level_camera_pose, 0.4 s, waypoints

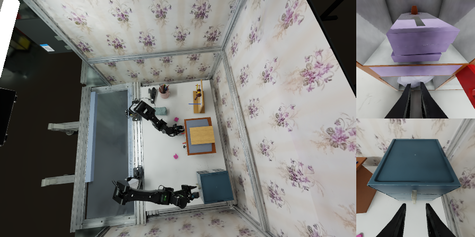R 114 1065 -211, 84 53 11, 13 0 -99, 35. L 43 1251 245, 92 38 8, 8 1 -100, 17. Camera 1279, 0 96 27, 100 0 0
R528766197584553511513500401035 L511813311592538508508501400017

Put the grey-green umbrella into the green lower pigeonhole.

R528766197584553511513500401036 L496807316588547508508501400025
